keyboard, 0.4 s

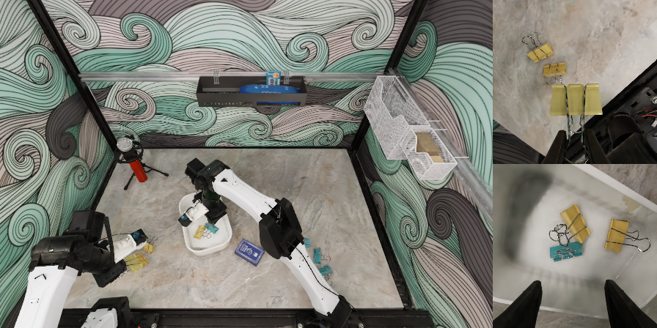R -138 794 455, -20 98 -2, -66 -12 75, 58. L -359 729 255, 7 98 21, 66 12 -75, 20. Camera 893, 0 75 66, 100 0 0

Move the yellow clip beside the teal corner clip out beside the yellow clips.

R> a6 f25 s12 q7 l3 x14 L> d4 f52 w2 k6 l3 x20
